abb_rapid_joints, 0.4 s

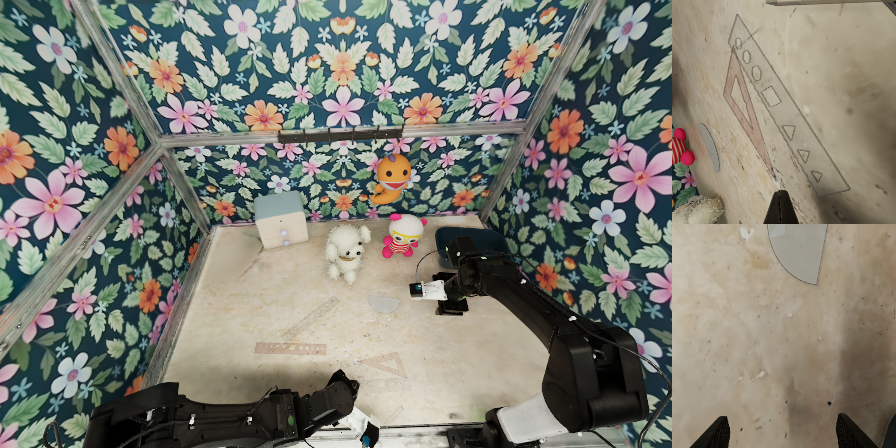R joints 6 90 65 -52 -10 -81, 320 -246 96, 20 19 -96, 98 -5 19, 64. L joints -77 77 23 9 -18 68, 127 5 45, 45 -59 -67, -48 47 -74, 0. Camera -47 37 824, 69 0 -73, -3 -100 -3
T_ROB_R: MoveAbsJ [6.3,90.0,65.4,-52.0,-9.7,-81.4], vmax, fine, tool0;
T_ROB_R: g_MoveTo 63.8;
T_ROB_L: MoveAbsJ [-76.8,77.1,23.3,9.5,-18.1,67.9], vmax, fine, tool0;
T_ROB_L: g_MoveTo 0.0;

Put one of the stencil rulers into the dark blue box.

T_ROB_R: MoveAbsJ [13.9,82.3,57.6,-51.2,-12.1,-73.2], vmax, fine, tool0;
T_ROB_R: g_MoveTo 57.8;
